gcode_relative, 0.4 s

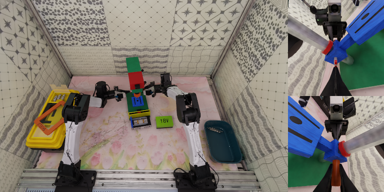R 537 -20 83, 12 95 -28, 64 14 76, 17. L 527 79 74, 35 -93 -13, -62 -13 -77, 0. Camera -120 -50 883, 60 2 -80, 2 -100 0

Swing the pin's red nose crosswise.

T1 G91 G1 X4.3 Y-6.2 Z-0.7 A-0.4 B0.0 C-0.9 S10.3
T2 G91 G1 X-5.5 Y13.4 Z0.8
